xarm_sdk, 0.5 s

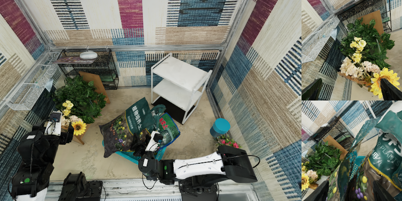R 186 -16 245, 96 26 -10, 14 -76 -63, 71. L 213 351 349, 92 26 -28, 10 -87 -48, 94. Camera -105 -58 893, 62 -1 -78, -3 -100 -1
right.set_servo_cartesian([185.5, -16.1, 244.8, -99.2, -50.2, -67.5])
right.set_gripper_position(641)
left.set_servo_cartesian([212.5, 350.7, 349.5, -120.8, -56.1, -47.7])
left.set_gripper_position(850)

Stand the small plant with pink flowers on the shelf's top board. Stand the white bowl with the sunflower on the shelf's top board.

right.set_servo_cartesian([150.8, -47.9, 266.5, -101.5, -47.9, -55.4])
right.set_gripper_position(656)
left.set_servo_cartesian([212.6, 350.6, 349.6, -120.8, -56.2, -47.7])
